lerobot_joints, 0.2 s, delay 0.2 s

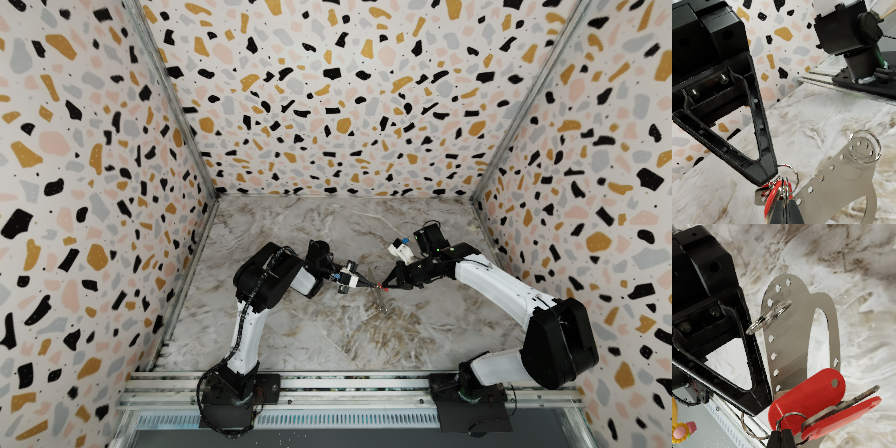R joints 22 81 57 -43 -38 21, 244 -93 144, 5 68 -73, 18 -72 -67, 2. L joints -34 122 50 69 78 34, 247 -53 129, -36 -93 0, -79 31 -53, 2. Camera -144 77 874, 64 -3 -76, -1 -100 3
{"right_j1.pos": 21.8, "right_j2.pos": 81.2, "right_j3.pos": 56.6, "right_j4.pos": -43.2, "right_j5.pos": -38.4, "right_j6.pos": 20.5, "right_grip.pos": 2, "left_j1.pos": -33.5, "left_j2.pos": 122.4, "left_j3.pos": 50.4, "left_j4.pos": 69.4, "left_j5.pos": 78.3, "left_j6.pos": 34.3, "left_grip.pos": 2}

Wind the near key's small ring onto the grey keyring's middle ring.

{"right_j1.pos": 24.5, "right_j2.pos": 80.9, "right_j3.pos": 55.1, "right_j4.pos": -39.8, "right_j5.pos": -37.6, "right_j6.pos": 23.6, "right_grip.pos": 0, "left_j1.pos": -33.3, "left_j2.pos": 122.1, "left_j3.pos": 51.1, "left_j4.pos": 70.8, "left_j5.pos": 77.0, "left_j6.pos": 33.8, "left_grip.pos": 0}
